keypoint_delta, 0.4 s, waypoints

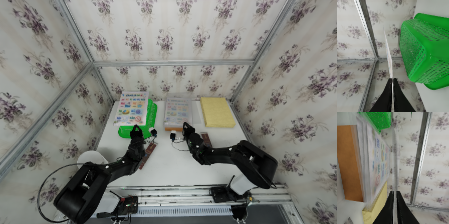R 108 628 431, -18 9 98, -4 -100 9, 8. L -202 607 399, -29 6 96, 1 100 -6, 2. Camera 786, 0 76 65, 100 0 0

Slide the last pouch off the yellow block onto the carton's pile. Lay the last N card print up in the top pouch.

R449529503524487504526502502 L500500500501497501501506501
